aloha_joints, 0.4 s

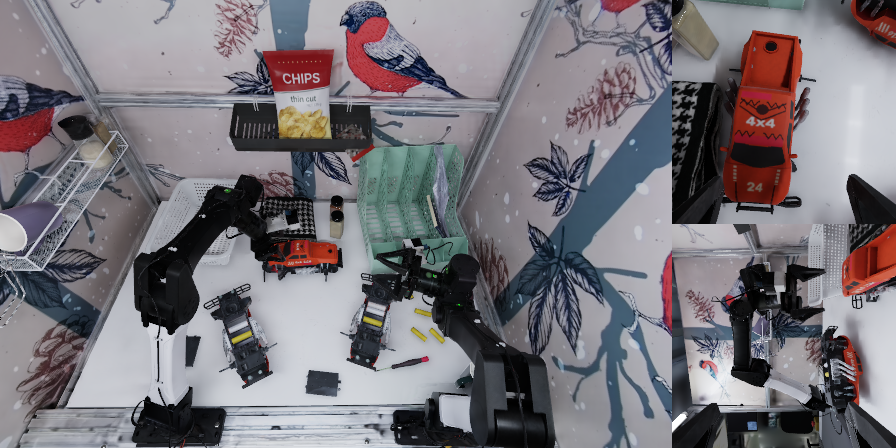R joints -4 76 32 44 -76 90, 295 -162 243, 29 96 -1, -2 0 -100, 86. L joints -14 122 115 -69 30 60, 422 102 153, 6 -53 -85, -98 -18 4, 85. Camera -117 -41 903, 64 -2 -77, 1 -100 3
[-0.249, 2.130, 2.003, -1.208, 0.518, 1.054, 0.98, -0.074, 1.330, 0.555, 0.768, -1.324, 1.579, 0.99]

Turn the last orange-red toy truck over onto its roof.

[-0.307, 2.401, 2.426, -1.336, 0.599, 1.111, 0.98, -0.074, 1.330, 0.557, 0.768, -1.324, 1.579, 1.00]
